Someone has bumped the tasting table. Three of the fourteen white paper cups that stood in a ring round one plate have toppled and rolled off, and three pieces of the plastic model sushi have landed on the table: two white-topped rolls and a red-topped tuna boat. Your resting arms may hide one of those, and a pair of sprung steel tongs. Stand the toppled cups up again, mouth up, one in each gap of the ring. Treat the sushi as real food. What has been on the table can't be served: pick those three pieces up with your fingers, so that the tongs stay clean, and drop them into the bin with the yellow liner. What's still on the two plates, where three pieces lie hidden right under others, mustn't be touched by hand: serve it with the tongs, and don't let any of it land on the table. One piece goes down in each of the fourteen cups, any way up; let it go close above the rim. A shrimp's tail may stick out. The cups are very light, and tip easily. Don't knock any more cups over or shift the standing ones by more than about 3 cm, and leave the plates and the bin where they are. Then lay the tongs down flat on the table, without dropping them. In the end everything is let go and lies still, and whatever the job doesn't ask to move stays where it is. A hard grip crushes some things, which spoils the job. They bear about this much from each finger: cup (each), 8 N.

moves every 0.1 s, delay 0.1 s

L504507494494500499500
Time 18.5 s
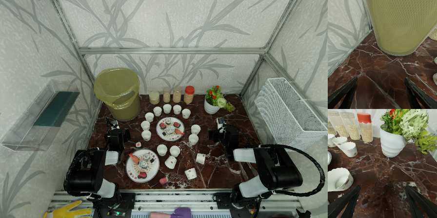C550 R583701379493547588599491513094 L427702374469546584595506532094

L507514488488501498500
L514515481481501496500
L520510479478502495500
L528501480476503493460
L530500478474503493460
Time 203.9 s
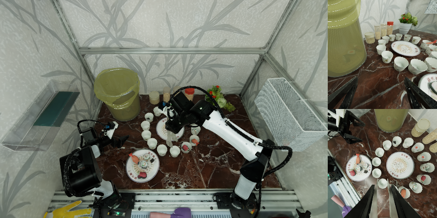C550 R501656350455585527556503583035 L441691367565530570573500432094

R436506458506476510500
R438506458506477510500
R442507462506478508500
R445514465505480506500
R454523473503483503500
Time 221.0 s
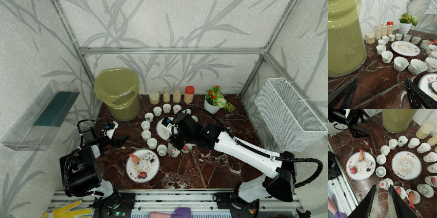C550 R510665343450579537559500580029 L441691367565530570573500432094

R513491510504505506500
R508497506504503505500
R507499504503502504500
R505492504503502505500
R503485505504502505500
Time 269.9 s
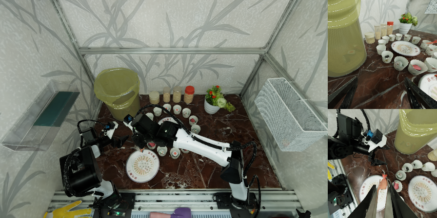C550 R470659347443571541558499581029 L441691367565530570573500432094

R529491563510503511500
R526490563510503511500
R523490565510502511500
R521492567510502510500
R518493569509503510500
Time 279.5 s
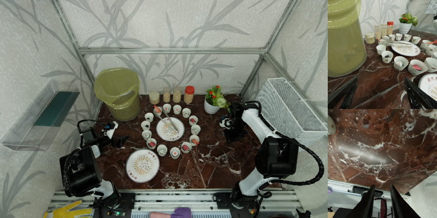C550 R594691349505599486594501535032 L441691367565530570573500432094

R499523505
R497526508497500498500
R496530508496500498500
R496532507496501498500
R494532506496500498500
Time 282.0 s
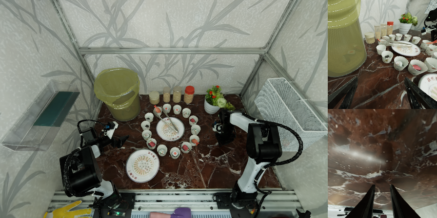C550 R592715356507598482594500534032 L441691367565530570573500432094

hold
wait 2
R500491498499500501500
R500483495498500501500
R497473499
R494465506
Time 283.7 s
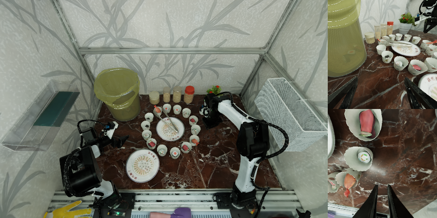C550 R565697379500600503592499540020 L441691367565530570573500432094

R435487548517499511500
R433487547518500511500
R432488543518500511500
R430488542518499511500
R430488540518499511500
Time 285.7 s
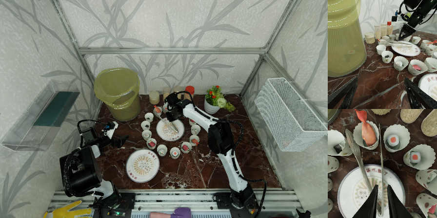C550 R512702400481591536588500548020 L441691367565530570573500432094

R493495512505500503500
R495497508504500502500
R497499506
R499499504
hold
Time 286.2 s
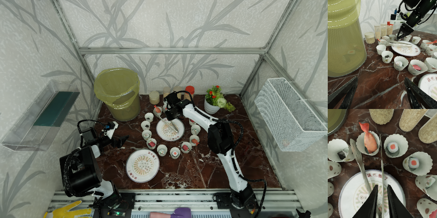C550 R510701403478589540588500548020 L441691367565530570573500432094

hold
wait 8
R499506500
R498510501500500501500
R498515502
R497518502
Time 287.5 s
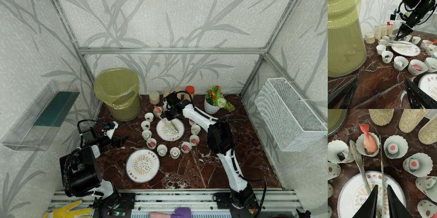C550 R510703403478589540588500548020 L441691367565530570573500432094

R497518502
R497516501
R498514500501500501500
R499513500500500500500
R498508500
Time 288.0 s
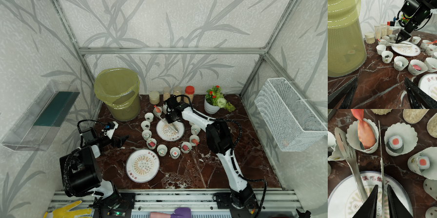C550 R510710402479589539588500548020 L441691367565530570573500432094

R498504501
R498501500501500501492
R498500500501500501492
R498500500501500501488
R498498500501500501490
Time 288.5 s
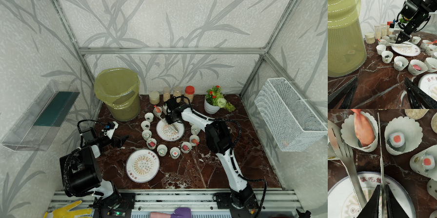C550 R510712402479589539588500548007 L441691367565530570573500432094

R498497500501500501493
R499498499
R499498499
R499498499
R499498499
R499498500
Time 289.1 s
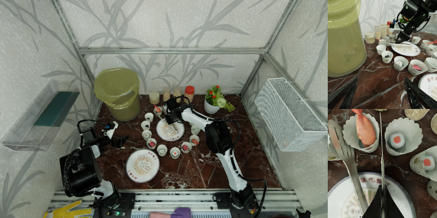C550 R510712402478589540588500548004 L441691367565530570573500432094

R499498499
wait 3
R501495498
R502492496
R504488492
R506485489
R508481487
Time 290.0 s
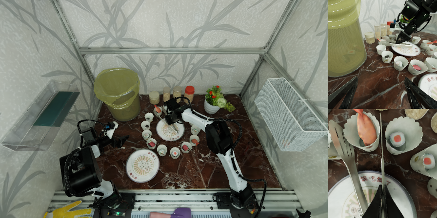C550 R511711400478589540588500548004 L441691367565530570573500432094

R509476487
R510468487500500500496
R510461488499501499496
R509454489
R509450490
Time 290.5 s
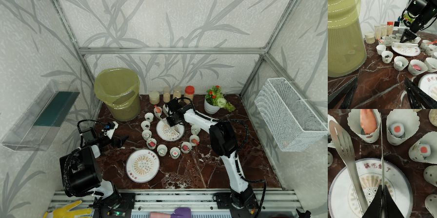C550 R514707394480591536588500548004 L441691367565530570573500432094

R506448496503500502496
R502447502505500503496
R501457504505501503496
R501467504504500503496
R502476502503500502496
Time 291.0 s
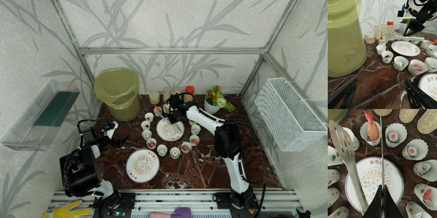C550 R514697393479590538588500548004 L441691367565530570573500432094

R502479502
R502479503503500502496
R502479503503500502496
R501480503503500502496
R500483504
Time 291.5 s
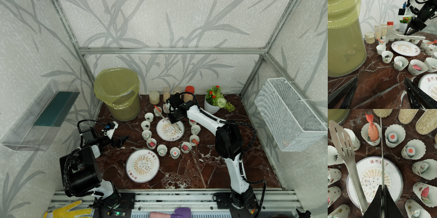C550 R515694393479590538588500548004 L441691367565530570573500432094

R500490503
R501498502
R501504500
R500504500
R500504500
R500504500
R500503500
R499503500
R499503500
R500503500
R500503500
R507499498499501500496
R514496496499502500496
R529491490499504499496
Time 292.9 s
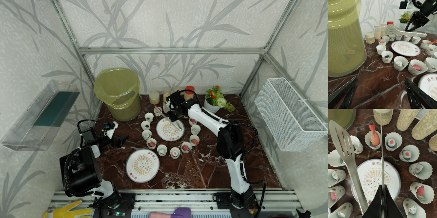C550 R515691393478589540587500549004 L441691367565530570573500432094

R544486485499505499496
R557478481500507500496
R562474480500507500496
R565477479501507501496
R565484478500507500496
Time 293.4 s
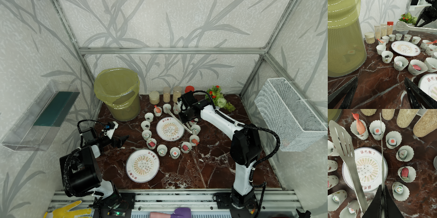C550 R536684386483590540591499540004 L441691367565530570573500432094

R565495475499506500496
R564499477499506500496
R563506476499505501496
R562508479501505501496
R560513480502505501496
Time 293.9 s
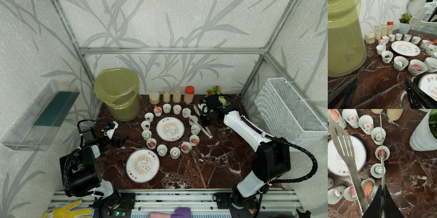C550 R564683376489591540596499529004 L441691367565530570573500432094

R558516482502504501496
R556521484503504501496
R555524486503503501496
R548527488504503501496
R543528492504503501496
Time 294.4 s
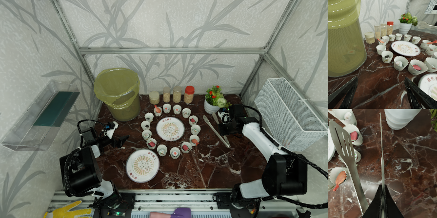C550 R590692367494591540598499518004 L441691367565530570573500432094

R528531498505502500496
R518532503506501500496
R507534505505499501496
R503536506504499501496
R501534503501500502496
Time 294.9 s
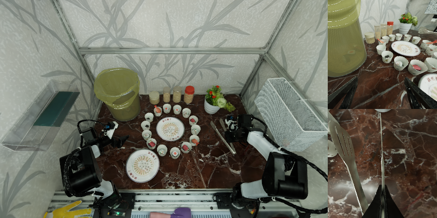C550 R599705364496590542599497515004 L441691367565530570573500432094

R499529500500500502496
R499522498499500502496
R499520497
R499516497
R499513496
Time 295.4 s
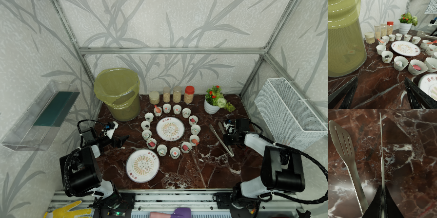C550 R599712364496591542599497515004 L441691367565530570573500432094

R499509497
R499509497
R499509496498500502496
R499509496498500502496
R499508496498500502496
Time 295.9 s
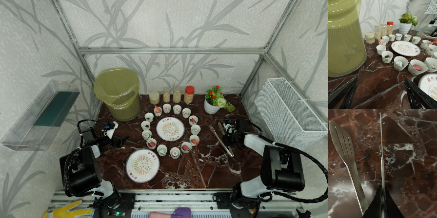C550 R599713364496591542599498515004 L441691367565530570573500432094

R499506497
R499502499
hold
hold
hold
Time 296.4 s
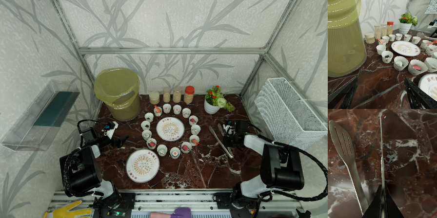C550 R598715363494591541599499515004 L441691367565530570573500432094

R500500500500500500516
R500500500500500500516
R500500500500500500513
hold
hold
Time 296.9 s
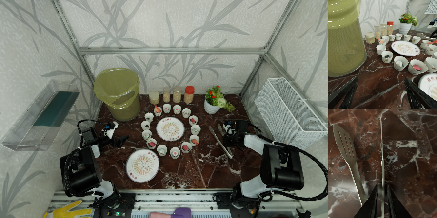C550 R598714363494591541599500515019 L441691367565530570573500432094

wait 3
R500494496497500500500
R499488492495500500500
R499476491495500500500
R499465493497500500500
R499452492497500500500
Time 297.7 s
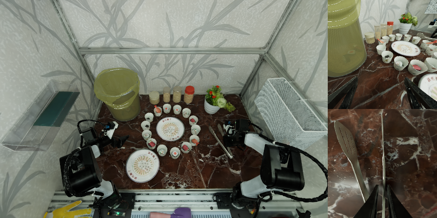C550 R598711362494592538599501515019 L441691367565530570573500432094

R499446490496500500500
R498444490496500500500
R498444489496500500500
R498451494499500500500
R499457499502500500500
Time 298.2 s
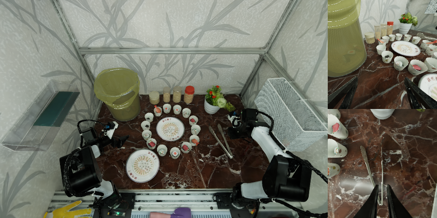C550 R599689364494592539599500514019 L441691367565530570573500432094

R498473498
R498484496
R498491495
R498492496
R498491498
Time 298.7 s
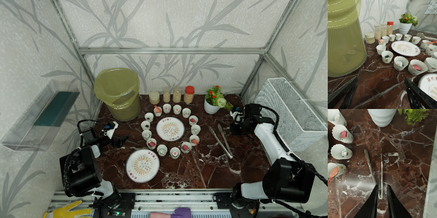C550 R599685364494592539599500514019 L441691367565530570573500432094

R498490498
R498490499
R498492500
R499497500
hold
